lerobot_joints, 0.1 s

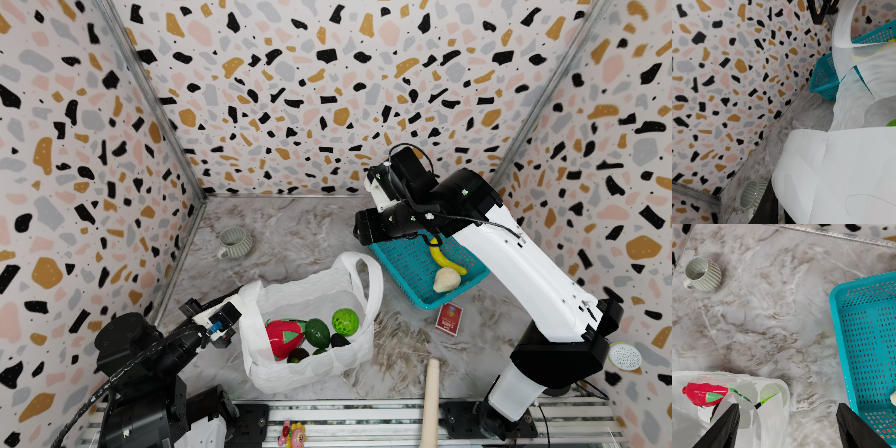R joints 43 103 124 -77 4 24, 317 -28 328, 46 32 -83, 33 -93 -17, 70. L joints 24 19 38 -37 55 51, 185 235 303, 83 -54 -16, -52 -62 -59, 6. Camera -54 60 794, 64 -2 -77, -1 -100 1
{"right_j1.pos": 42.8, "right_j2.pos": 103.0, "right_j3.pos": 123.9, "right_j4.pos": -77.3, "right_j5.pos": 4.3, "right_j6.pos": 24.5, "right_grip.pos": 67, "left_j1.pos": 23.6, "left_j2.pos": 19.0, "left_j3.pos": 38.2, "left_j4.pos": -37.0, "left_j5.pos": 55.2, "left_j6.pos": 51.4, "left_grip.pos": 6}

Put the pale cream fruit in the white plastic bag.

{"right_j1.pos": 38.2, "right_j2.pos": 99.8, "right_j3.pos": 121.0, "right_j4.pos": -79.6, "right_j5.pos": 4.9, "right_j6.pos": 26.1, "right_grip.pos": 67, "left_j1.pos": 23.6, "left_j2.pos": 19.0, "left_j3.pos": 38.1, "left_j4.pos": -36.9, "left_j5.pos": 55.2, "left_j6.pos": 51.4, "left_grip.pos": 0}
